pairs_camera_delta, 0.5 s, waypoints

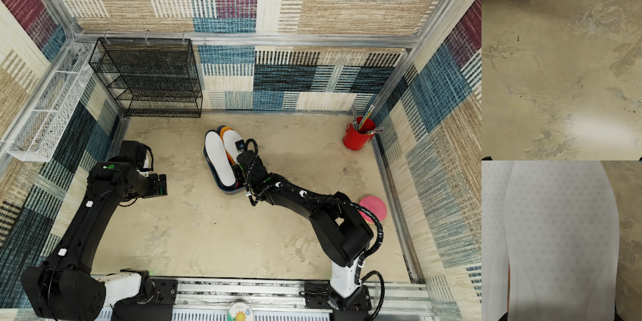R 11 11 929, -24 -32 92, 92 -37 12, 59. L -294 98 796, -4 28 96, 99 -14 9, 90. Camera 910, -1 -49 -87

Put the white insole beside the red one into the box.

R: position x=-16 y=-36 z=-9 rotation rx=+4.6 ry=-2.4 rz=+0.2 grip=-6 | L: position x=+0 y=+0 z=+0 rotation rx=+0.1 ry=+0.0 rz=+0.0 grip=+1
